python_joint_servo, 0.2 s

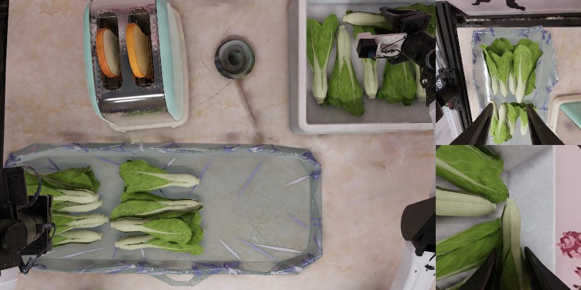R joints -9 154 139 -31 -30 -97, 669 -320 77, 68 40 -62, 67 0 74, 45. L joints 8 88 80 -82 -11 -82, 255 374 174, -1 20 -98, 100 1 -1, 56. Camera 366 10 953, 4 3 -100, 0 -100 -3
right.servo_j([-0.149, 2.692, 2.434, -0.540, -0.521, -1.685])
right.gripper.move(0.045)
left.servo_j([0.139, 1.528, 1.399, -1.430, -0.188, -1.428])
left.gripper.move(0.056)

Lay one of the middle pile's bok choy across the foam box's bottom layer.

right.servo_j([-0.148, 2.678, 2.405, -0.522, -0.547, -1.698])
right.gripper.move(0.061)
left.gripper.move(0.055)
